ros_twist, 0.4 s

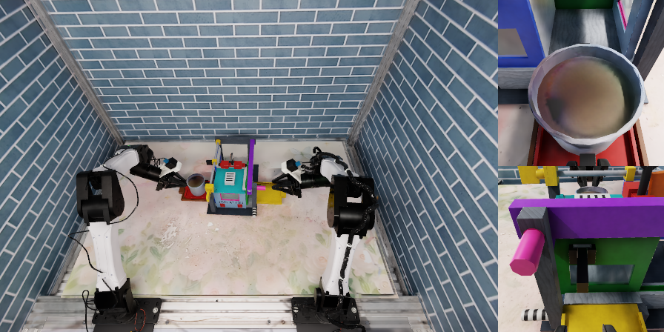R 384 -173 141, 5 96 -26, 100 -5 0, 24. L 427 189 92, -5 -86 -50, -100 5 0, 15. Camera -120 -86 875, 63 1 -78, 0 -100 -2

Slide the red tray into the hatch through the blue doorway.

right_twist: {linear: {x: 0.000, y: 0.000, z: 0.000}, angular: {x: 0.00, y: 0.00, z: 0.00}}
right_gripper: {position: 0.024}
left_twist: {linear: {x: 0.000, y: 0.000, z: 0.000}, angular: {x: 0.00, y: 0.00, z: 0.00}}
left_gripper: {position: 0.001}
